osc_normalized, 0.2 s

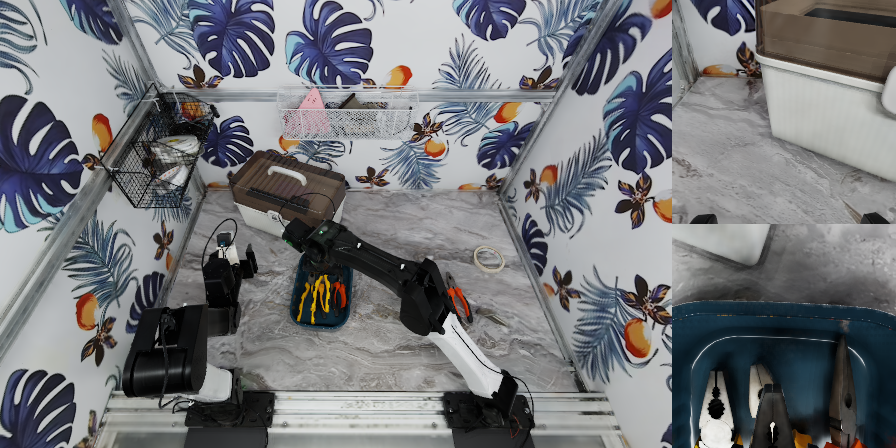R 354 90 83, 36 -4 -93, -10 -100 0, 27. L 379 338 134, 97 9 -23, 10 -100 0, 63. Camera -134 61 882, 63 0 -78, 0 -100 1

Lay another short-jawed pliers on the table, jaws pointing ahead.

[-0.001, 0.000, -0.014, -0.004, 0.011, 0.003, 1.00, 0.000, 0.000, 0.000, 0.000, 0.000, 0.000, -0.37]
